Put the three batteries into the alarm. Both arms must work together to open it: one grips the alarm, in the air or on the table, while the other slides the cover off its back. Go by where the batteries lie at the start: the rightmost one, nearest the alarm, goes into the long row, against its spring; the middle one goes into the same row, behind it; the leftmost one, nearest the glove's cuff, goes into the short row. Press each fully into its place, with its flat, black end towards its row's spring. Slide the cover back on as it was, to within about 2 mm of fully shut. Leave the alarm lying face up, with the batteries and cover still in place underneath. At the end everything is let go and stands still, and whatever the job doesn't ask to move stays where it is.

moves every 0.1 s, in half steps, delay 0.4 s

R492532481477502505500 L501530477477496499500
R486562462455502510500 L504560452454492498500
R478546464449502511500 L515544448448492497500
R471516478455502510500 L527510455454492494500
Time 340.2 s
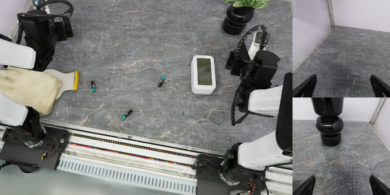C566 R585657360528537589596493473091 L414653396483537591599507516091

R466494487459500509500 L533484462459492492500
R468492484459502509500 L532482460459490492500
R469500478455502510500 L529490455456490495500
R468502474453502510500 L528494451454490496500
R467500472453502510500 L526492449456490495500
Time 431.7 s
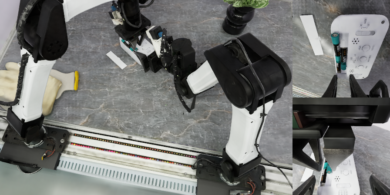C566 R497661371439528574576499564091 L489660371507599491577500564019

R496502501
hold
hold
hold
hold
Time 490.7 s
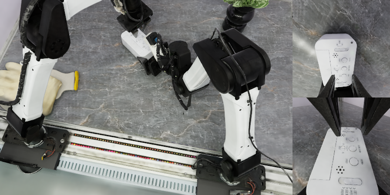C566 R497674374437535569573497568075 L491658384509599509577488563027

R486528474487494499490 L488492482495500503500
R486528474487494499490 L493492487
R486528474487494499490 L499492494
R488528474487494499490 L499492496
R488528474485494499490 L500492498
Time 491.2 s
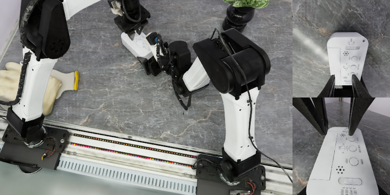C566 R497674374437535569573497568075 L488658380504600503577495563027

R488528474485494499490 L500494500
R488528474485494499490
R488528474485494499490
R488528474485494499490
R488528474485494499490
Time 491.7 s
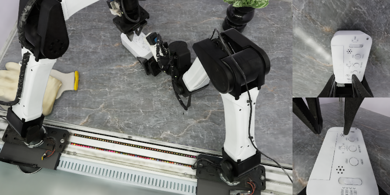C566 R496674374437535569573497569075 L487658379503600502578496563027

R488528474485494499490 L500492502502502498500
R488528474485494499490 L500480502503504497500
R488528474485494499490 L496460499507512494500
R488528474487494499490 L491444498510520492500
R488528474485494499490 L463444488507530496516
R488528474485494499490 L440454478502538502516
R487518476490488502490 L412468474497544507523
R483506479493482506490 L396478473494546510515
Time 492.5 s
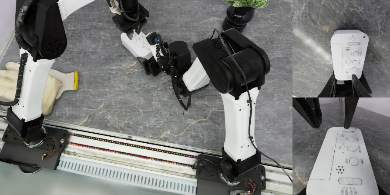C566 R496674374437535569573497569075 L487654378505600504579494561027

R486500483496480509490 L390478473494550511521
R492496490498482511490 L393476470494552511514
R500494498500486510490 L398474471496548509520
R506490507502492510490 L398476471496544509514
R506490507502494508490 L411482478495532507515
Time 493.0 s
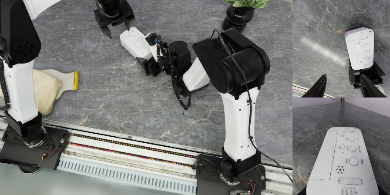C566 R496674373435535568571497570075 L476646373506600504589493544057

R503490503501496506490 L429486485497524507508
R503474505504500507490 L458494495499516506500
R503460505506502509490 L477502499499510504500
R513462501499506504490 L489504505499506504500
R520464496492510502490 L489506506
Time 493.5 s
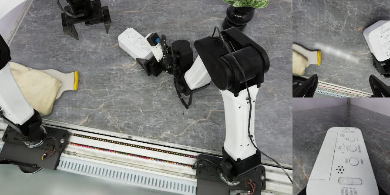C566 R495674373428532562565499576075 L454639367502600500598498520089

R541466481475518489490 L489504506
R557466471465526481490 L489504506
R574446462455536473490 L491504506
R583432457452542469490 L495504505
R587418459454546467490 L498504502
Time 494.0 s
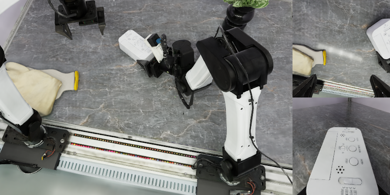C566 R496674370429536560565500576075 L452638366502600499599498515090

R588406462456548467490 L498504502
R581394470461548470490 L500504502
R574382472465546471490 L500504502
R568380475468542476490 L500504502
R561376479473538479490 L502504502
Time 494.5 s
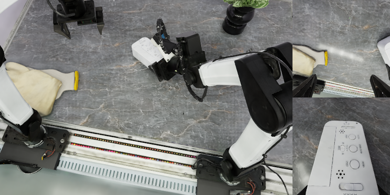C566 R509669359450569553575505565075 L450638366501600500599499514090

R560382483474536483490
R559390489475534487490
R562406501475536489490
R566422502473536489490
R566432500473534488490
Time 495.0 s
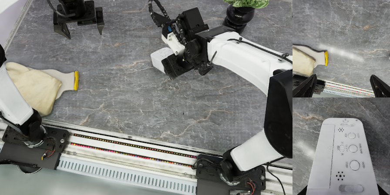C566 R523659347481594527586503550075 L450639366500600499599500515090

R566436500474534485490
R562442511479532486490
R560448520482532485490
R550458532494528489490
R540466541504526491490
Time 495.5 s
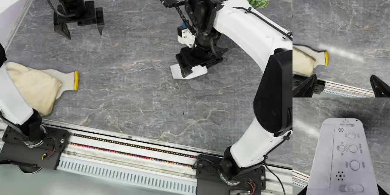C566 R536652338497600490593506536075 L450639366500600499599500515090

R524464534513520495490
R514460526518516496490
R507458521520514498490
R507458521520514498490
R505458521520514498490
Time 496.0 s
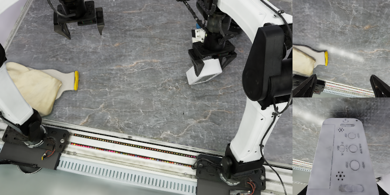C566 R546651337503594467597505525075 L450639366500600499599500515090

R505458521520514498490
R506462519520512498490
R505468511516510499490
R503474505512506499490
R501484504508502500490
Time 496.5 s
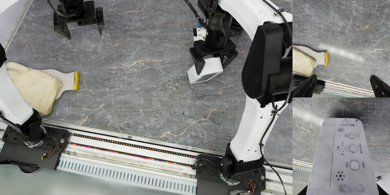C566 R547650339503594467597504523075 L450639366500600499599500515090

R499494504
R499502504
R499504504
R499504504
R499504504
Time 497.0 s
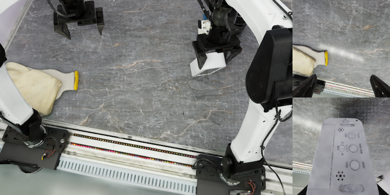C566 R548646340503597474598502518075 L450639366500600499599500515090

R499504504
R499504504
R499504504
R499504504
R499504504
R502508491499500496490
R503512477498502492490
R505518464498502490490
R508516459499504488490
R502510481505502493490
R498506500509502496490
R497516513505502497490
R497528513502500498490
R494538511495500497490
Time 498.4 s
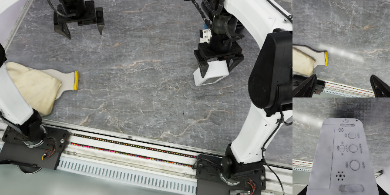C566 R549647333507594468598499518075 L450639366500600499599500515090

R494546511491500498490
R494544511493500497490
R494536511
R494524511
R496522509
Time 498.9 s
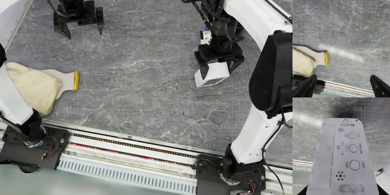C566 R550648332508594467598497517075 L450639366500600499599500515090

R496522509502500498517
R496522509502500498517
R496520509500500500516
R497518507
R499514504
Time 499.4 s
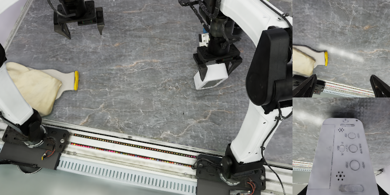C566 R550650332509593464598497517075 L450639366500600499599500515090

R498508502
hold
hold
hold
hold
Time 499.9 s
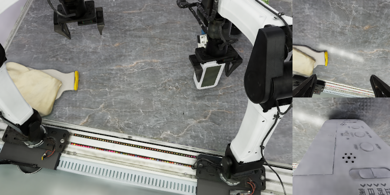C566 R549653333509593464598497517090 L450639366500600499599500515090

R495506526523500503500
R489512554545500509500
R490502557564500513500
R488480558579500514500
R490464555585500516500
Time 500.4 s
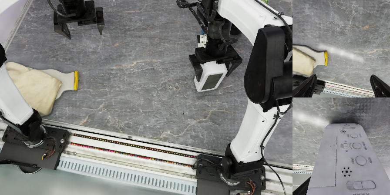C566 R549653334509593465598497517090 L450639366500600499599500515090

R488462558585500516500
R488466560585500516500
R486466560585498516500
R487460562588498518500
R486450567592498517500
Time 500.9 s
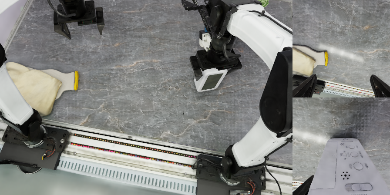C566 R549655337504600496599496516090 L450639366500600499599500515090

R486442568594498518500
R486436567594498518500
R484426567598498520500
R484416567600498519500
R486402567607498520500
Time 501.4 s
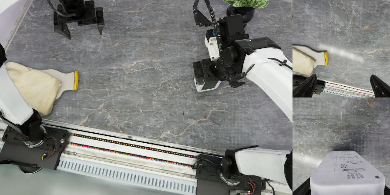C566 R549655338498593537599497514090 L450639366500600499599500515090

R485384565611498521500
R487394552607496520500
R490402539598496520500
R493444522571498515500
R494474511547498510500
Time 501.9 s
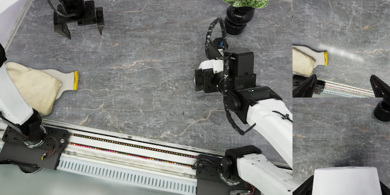C566 R549655341492567574599498513090 L450639366500600499599500515090

R495464515537498508500
R494444522534498507500
R493426526536498506500
R495426526532498507500
R496438519528498506500
